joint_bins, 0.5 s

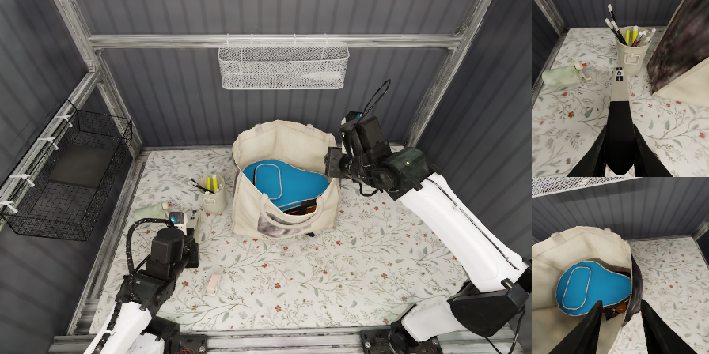R joints 33 84 100 -58 21 27, 354 -140 342, 76 9 -64, 1 -99 -13, 51. L joints -18 37 26 -28 -13 -11, 245 266 130, 78 -2 -62, -2 -100 1, 27. Camera -137 53 865, 64 -2 -77, -2 -100 0

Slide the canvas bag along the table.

122 138 128 148 140 100 135 163 149 120 167 145 147 0
